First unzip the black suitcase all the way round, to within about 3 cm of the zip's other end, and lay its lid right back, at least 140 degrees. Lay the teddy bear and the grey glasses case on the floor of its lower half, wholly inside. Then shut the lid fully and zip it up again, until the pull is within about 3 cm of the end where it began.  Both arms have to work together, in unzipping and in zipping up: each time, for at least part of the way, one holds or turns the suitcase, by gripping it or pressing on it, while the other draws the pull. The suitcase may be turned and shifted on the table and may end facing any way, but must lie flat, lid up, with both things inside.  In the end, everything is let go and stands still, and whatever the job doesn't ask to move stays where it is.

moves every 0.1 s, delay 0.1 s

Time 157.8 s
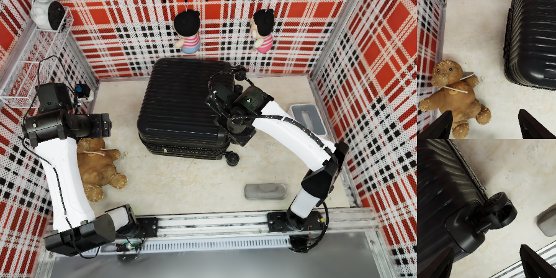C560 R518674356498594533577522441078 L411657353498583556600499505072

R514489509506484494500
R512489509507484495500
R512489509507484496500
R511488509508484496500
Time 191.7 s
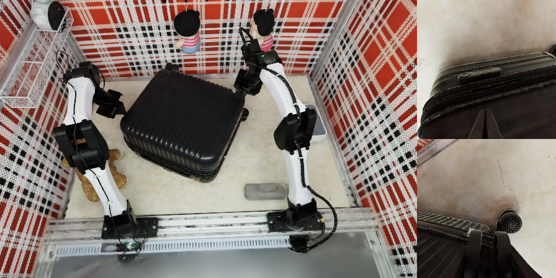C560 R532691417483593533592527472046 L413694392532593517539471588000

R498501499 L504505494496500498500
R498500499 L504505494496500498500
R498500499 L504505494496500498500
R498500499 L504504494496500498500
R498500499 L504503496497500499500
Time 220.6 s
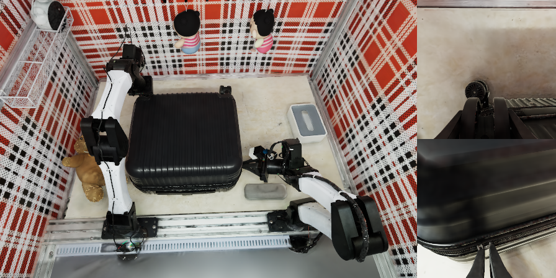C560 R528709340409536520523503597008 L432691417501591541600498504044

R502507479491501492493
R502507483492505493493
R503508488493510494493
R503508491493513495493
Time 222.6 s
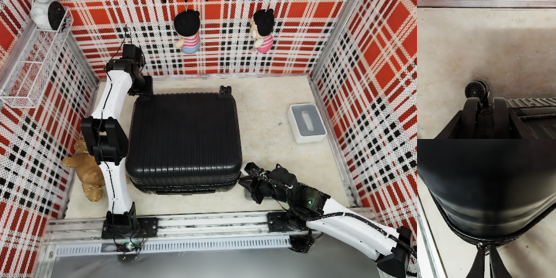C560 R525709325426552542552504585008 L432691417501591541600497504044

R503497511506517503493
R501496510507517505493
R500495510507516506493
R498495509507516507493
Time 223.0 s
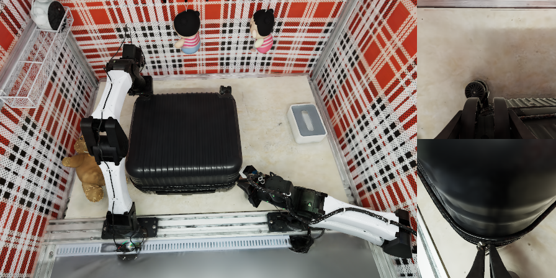C560 R524709323429551549558503581008 L432691417501591541600497504044

R496494508506515508493
R494494506506515509493
R492493506506515510493
R491492504506515511493
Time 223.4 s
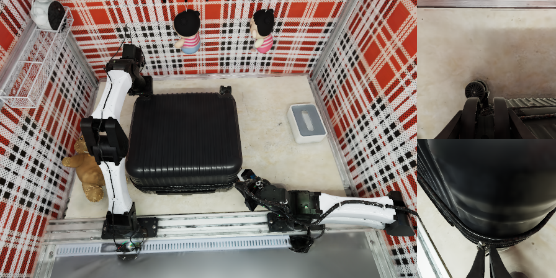C560 R522709321431548554563503577008 L432691417501591541600497504044

R490492504506515511493
R491491504505516510493
R493491505505516509493
R496491506504517507493
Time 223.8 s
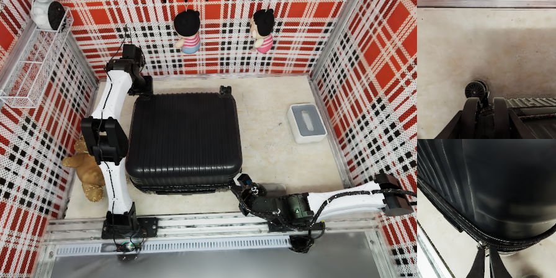C560 R517709319434544561569503572008 L432691417501591541600497504044

R499491506504518507493
R501492506504519506493
R502494506504519504493
R498494504505517505493
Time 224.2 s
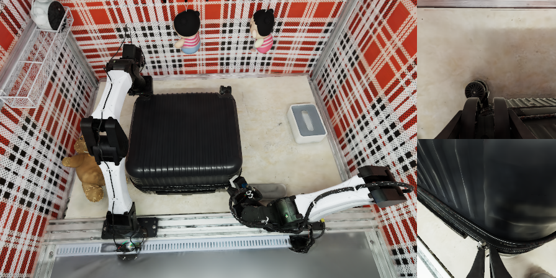C560 R515709318441544568577503564008 L432691417501591541600497504044

R494494503506515505493
R492494503508511506493
R492494503508507506493
R493494503508504505493
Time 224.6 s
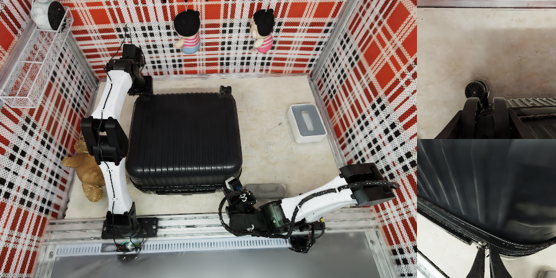C560 R511709317448542575583503556008 L432691417501591541600497504044

R492494503508503504493
R493494503508502504493
R493495503508503501493
R493496504509503498493
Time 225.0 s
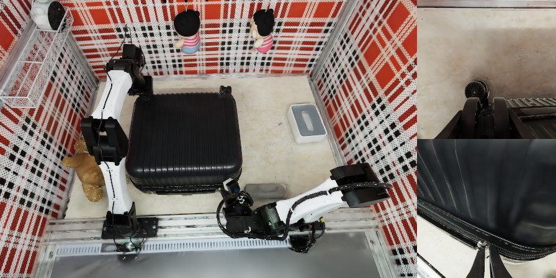C560 R509709317448538577584504555008 L432691417501591541600497504044

R493497505509504496493
R496497505509504496493
R500497505508503496493
R504497506508503496493
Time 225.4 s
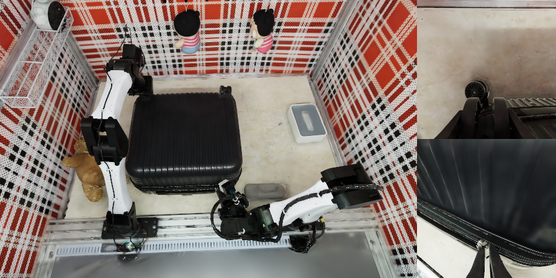C560 R505709317449537578584503553008 L432691417501591541600497504044

R505497506508502496493
R505497506508502496493
R505497506508502496493
R505497506507503496493
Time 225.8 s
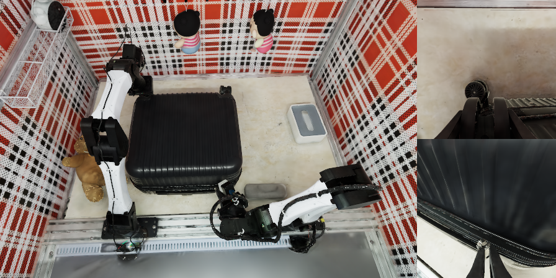C560 R505709317449537578584503553008 L432691417501591541600497504044

R506497506507503497493
R507497505506503497493
R507498505505503497493
R507498505505503498493
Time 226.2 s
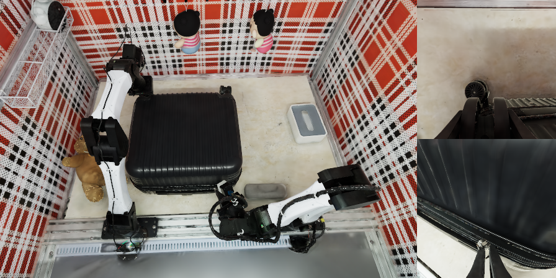C560 R505709317449536579584501554008 L432691417501591541600497504044

R507498505504503498493
R507498505504503499493
R506498504503503499493
R506498504503503499493
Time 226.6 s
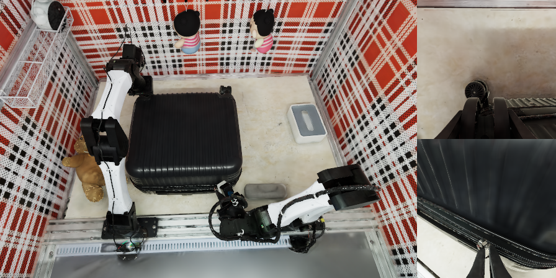C560 R505709317449535579584499554008 L432691417501591541600497504044

R505498503502502499493
R505498503502502499493
R494496501503503504493
R484494499504503508493
R477493499506503510493
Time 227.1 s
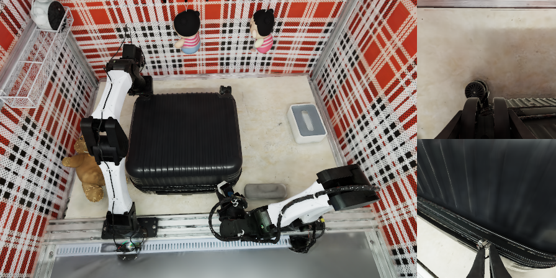C560 R505709317450533580585498553008 L432691417501591541600497504044

R472492497505501511493
R471492497504500510493
R471492498503499509493
R472492498502498508493
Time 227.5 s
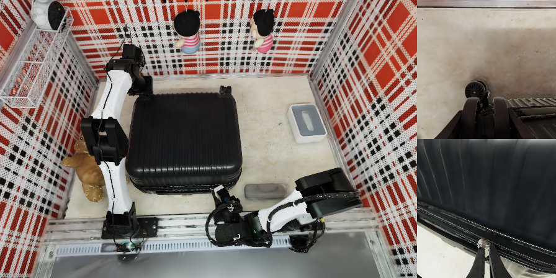C560 R501709317452523585587498550008 L432691417501591541600497504044

R472492497502497507493
R473492498501496505493
R474492498501496504493
R469493498500496502493
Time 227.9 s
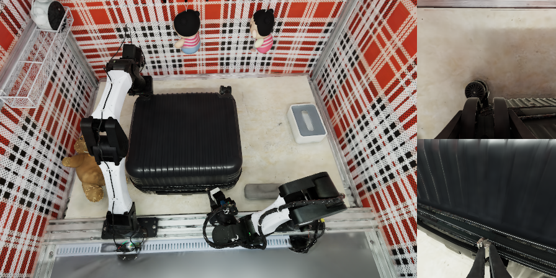C560 R497709316453517587588498548008 L432691417501591541600497504044

R462494498500496500493
R454496498499496499493
R448497498498496498493
R444498499497495498493
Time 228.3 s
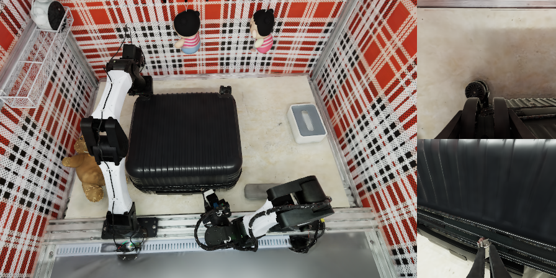C560 R492709316457513589590497544008 L432691417501591541600498504044

R441498499496495498493
R440498499495494499493
R439499499494493499493
R439499499494492499493
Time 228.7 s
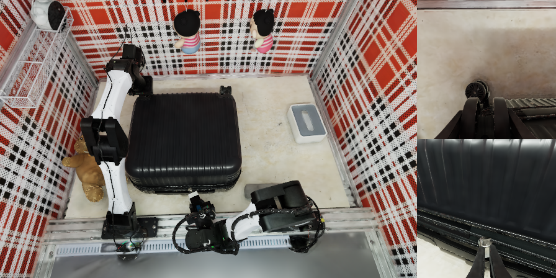C560 R480709316462512592592495539008 L432691418501591542600498503044

R438499499494491499493
R437499499493490499493
R437500500493490499493
R448500499493489499493
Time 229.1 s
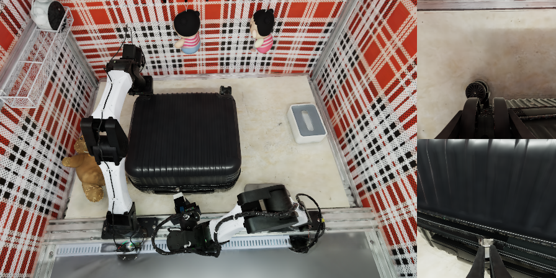C560 R469709315466511593594494535008 L432691418501591542600498502044

R451500500493489498493
R453501500493489498493
R452501501493489499493
R458501501493489499493
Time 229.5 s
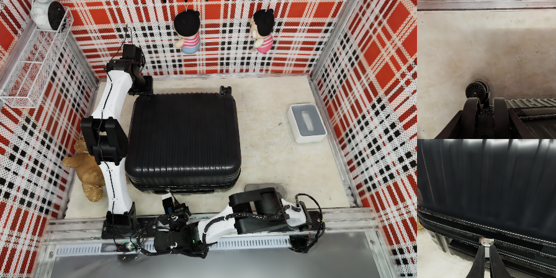C560 R461709315468511594594493533008 L432691418501591542600498502044

R462501501493488499493
R463500502493489500493
R462500502493489500493
R462500503493489500493
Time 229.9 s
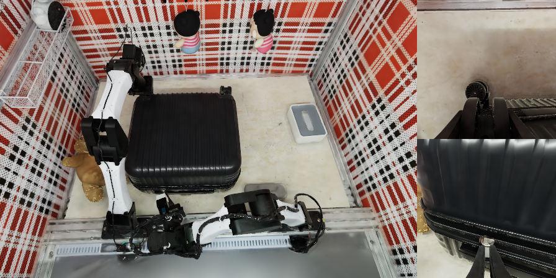C560 R457709315469510594594494532008 L432691418501591542600498502044

R463499503493489500493
R464499504493489501493
R465499504493489501493
R468499504493489501493
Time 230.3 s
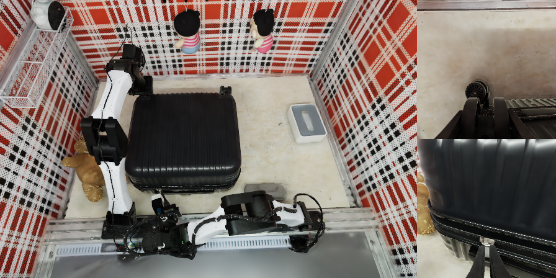C560 R454709315469510595595494531008 L432691418501591542600498502044

R470499504493489501493
R472499504493489501493
R473499504493489501493
R473499504493489501493
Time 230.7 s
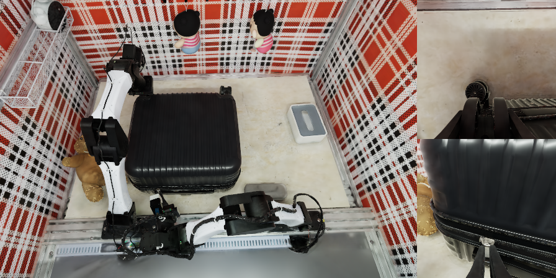C560 R453709315469510595595494531008 L432691418501591542600498502044

R473499504493489501493
R475499503493489501493
R477499503493490501493
R478499503493490501493
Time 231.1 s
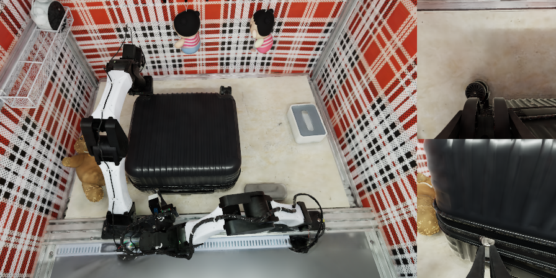C560 R451709315468510594594494532008 L432691418501591542600498502044

R478499503493490501493
R479500503494491501493
R480500503494491501493
R491500502496496502514
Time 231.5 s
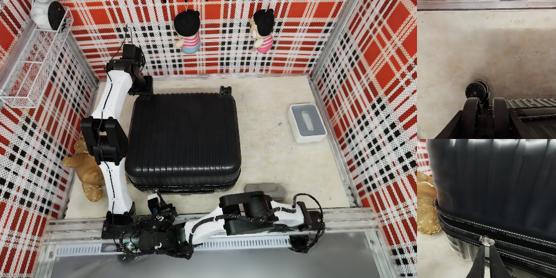C560 R451709315468511594594493533008 L432691418501591542600498502044

R502500500499501503506
R502500497499498503513
R499504490497492502506
R499504480495482502510
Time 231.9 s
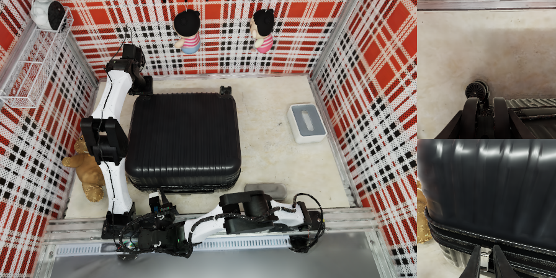C560 R453707316474507596596493527019 L432691418501591542600498502044

R499501471493474501505
R500478471494472496500
R497456471495471493500
R497439480495471490500
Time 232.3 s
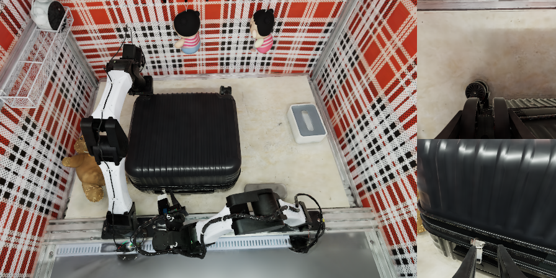C560 R460705314467508594594488533026 L432691418501591542600498502044

R498437489495470487500
R504449499496468481500
R507463504497466476500
R512478514497465474500
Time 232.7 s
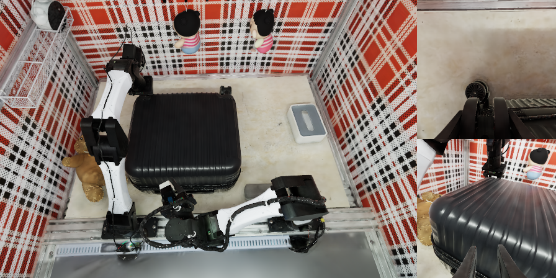C560 R467678316456511589588483545026 L432691418501591542600498502044

R512485518495463475500
R510497515493464478500
R505506509491465481500
R501515502489465483500
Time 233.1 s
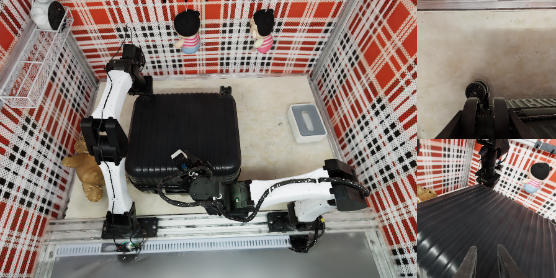C560 R479664332448519584578469555026 L432691418501591542600498502044

R492522490490469487500
R495522489488470490500
R500520492487471492500
R507516498485471493500
